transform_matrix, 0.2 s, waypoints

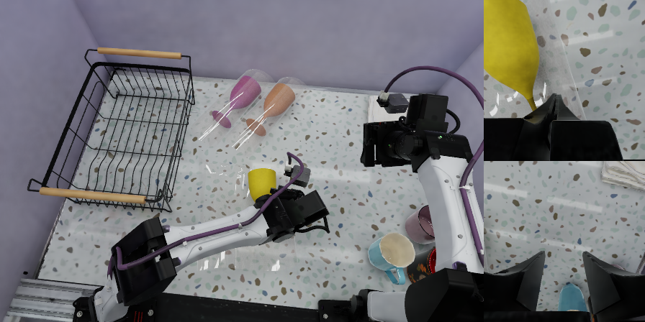R 358 -338 181, 54 5 -84, 10 -100 0, 56. L 246 -111 64, 57 -13 -81, -27 -96 -3, 0. Camera 5 -14 867, 44 1 -90, 1 -100 0
right matrix: 0.838 0.098 0.537 0.358 0.081 -0.995 0.055 -0.338 0.540 -0.002 -0.842 0.181; gripper: 0.056
left matrix: 0.779 -0.268 0.567 0.246 -0.235 -0.963 -0.132 -0.111 0.581 -0.030 -0.813 0.064; gripper: 0.000

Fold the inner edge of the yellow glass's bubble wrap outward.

right matrix: 0.838 0.098 0.537 0.358 0.081 -0.995 0.055 -0.338 0.540 -0.003 -0.842 0.181
left matrix: 0.783 -0.262 0.564 0.249 -0.225 -0.965 -0.135 -0.139 0.579 -0.022 -0.815 0.056
